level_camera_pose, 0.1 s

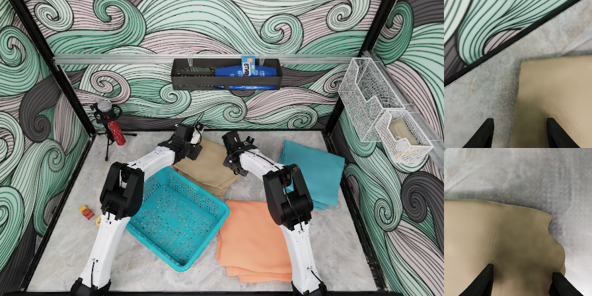R 62 848 634, 3 86 50, 88 22 -43, 57. L -133 841 734, 13 68 72, 86 28 -43, 56. Camera 890, 0 76 65, 100 0 0
R515712409503586550588522457057 L467710434513568572586528457056

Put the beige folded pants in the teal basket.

R517714408502586551587524456056 L467715433512569571585530457056
